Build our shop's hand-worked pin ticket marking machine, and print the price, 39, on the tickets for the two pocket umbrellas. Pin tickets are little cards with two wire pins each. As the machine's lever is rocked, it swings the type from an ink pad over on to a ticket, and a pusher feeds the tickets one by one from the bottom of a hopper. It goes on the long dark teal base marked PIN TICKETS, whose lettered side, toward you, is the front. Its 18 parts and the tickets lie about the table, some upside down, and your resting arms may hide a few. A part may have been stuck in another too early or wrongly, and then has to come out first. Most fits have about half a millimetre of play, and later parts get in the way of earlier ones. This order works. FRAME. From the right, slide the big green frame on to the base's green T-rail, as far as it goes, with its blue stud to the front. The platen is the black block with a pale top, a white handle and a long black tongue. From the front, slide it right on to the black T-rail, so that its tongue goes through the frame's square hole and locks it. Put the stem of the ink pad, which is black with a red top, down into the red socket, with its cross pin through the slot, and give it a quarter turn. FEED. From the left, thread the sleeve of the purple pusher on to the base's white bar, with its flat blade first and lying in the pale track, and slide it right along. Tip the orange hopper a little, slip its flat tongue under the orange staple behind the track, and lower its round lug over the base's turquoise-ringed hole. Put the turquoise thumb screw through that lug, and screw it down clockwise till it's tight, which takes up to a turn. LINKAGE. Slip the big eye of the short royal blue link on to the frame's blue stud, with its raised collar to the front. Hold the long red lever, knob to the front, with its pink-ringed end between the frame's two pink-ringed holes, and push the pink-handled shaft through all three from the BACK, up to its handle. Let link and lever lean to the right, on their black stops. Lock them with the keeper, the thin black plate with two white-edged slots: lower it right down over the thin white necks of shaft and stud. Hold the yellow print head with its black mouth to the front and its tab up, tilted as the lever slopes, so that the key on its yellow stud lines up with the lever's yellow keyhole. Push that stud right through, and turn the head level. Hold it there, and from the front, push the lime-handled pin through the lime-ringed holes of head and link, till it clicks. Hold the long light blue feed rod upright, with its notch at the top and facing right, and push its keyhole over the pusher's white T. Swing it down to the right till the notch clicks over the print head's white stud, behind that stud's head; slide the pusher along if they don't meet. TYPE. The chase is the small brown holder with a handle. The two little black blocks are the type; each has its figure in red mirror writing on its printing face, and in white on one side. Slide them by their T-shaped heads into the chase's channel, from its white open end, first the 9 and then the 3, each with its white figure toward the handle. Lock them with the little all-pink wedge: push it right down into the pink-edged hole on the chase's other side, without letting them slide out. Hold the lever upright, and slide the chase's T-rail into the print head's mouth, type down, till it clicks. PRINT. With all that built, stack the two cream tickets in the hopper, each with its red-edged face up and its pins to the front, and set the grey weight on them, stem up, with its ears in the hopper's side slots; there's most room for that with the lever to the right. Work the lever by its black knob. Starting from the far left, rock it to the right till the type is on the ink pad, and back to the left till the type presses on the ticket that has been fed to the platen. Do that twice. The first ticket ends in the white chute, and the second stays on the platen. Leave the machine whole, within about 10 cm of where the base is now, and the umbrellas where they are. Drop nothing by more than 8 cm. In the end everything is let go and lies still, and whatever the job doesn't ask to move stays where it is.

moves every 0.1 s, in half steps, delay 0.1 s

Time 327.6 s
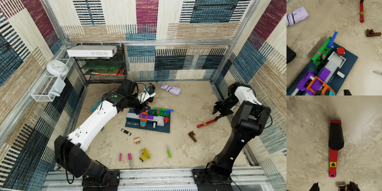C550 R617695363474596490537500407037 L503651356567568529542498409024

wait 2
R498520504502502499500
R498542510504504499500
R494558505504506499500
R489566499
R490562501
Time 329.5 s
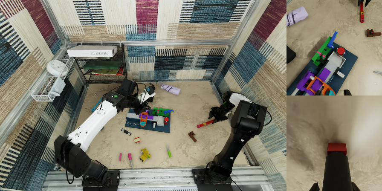C550 R615711363474596492534502406037 L503651356567568529542498409024

R491518492
R491516492
R491516492496500501495
R491516492496500501495
R492514494497500503490
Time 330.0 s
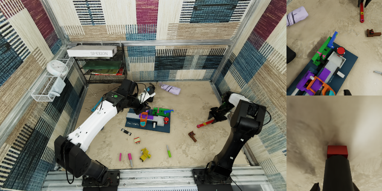C550 R615712363474596492534501406033 L503651356567568529542498409024

R496510495498500501490
R499504498500500500490
R500500500500500500492
R501498502500500500495
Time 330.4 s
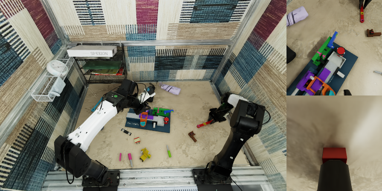C550 R614713362474596491534500406019 L503651356567568529542498409024

hold
hold
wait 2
R500498500500500500495
R500498500500500500495
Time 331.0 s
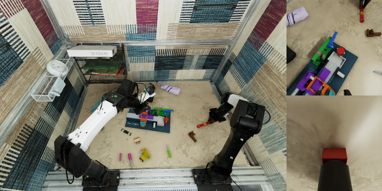C550 R614713362474596491534500406016 L503651356567568529542498409024

hold
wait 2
R500498500500500500505
hold
hold
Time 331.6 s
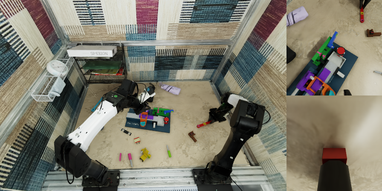C550 R614713362474596491534500406016 L503651356567568529542498409024

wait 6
R503480500 L501508492491492502500
R502462499499500498500 L501514483483486501500
R499452508504496492500 L503530466473478505507
R497448515507492486500 L506542451464472507507
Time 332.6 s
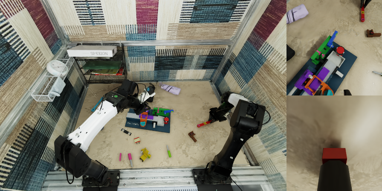C550 R614711363473596490534500406016 L504652355566570529546493411027

R489444527514486480500 L502554438459468511507
R488434539521484472500 L497550432458462512500
R484422550530482467500 L490546432461460512505
R484416558534480463500 L487542435463458513500
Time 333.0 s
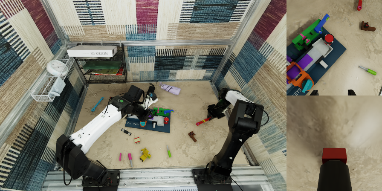C550 R609705367482598493543501410016 L506661344558579520557478421035

R493430550529486470500 L484532453472464510500
R493430553532486470500 L481532456476464512500
R490428553534488472500 L480534454478464514500
R489430549534490472500 L480530454479468512500
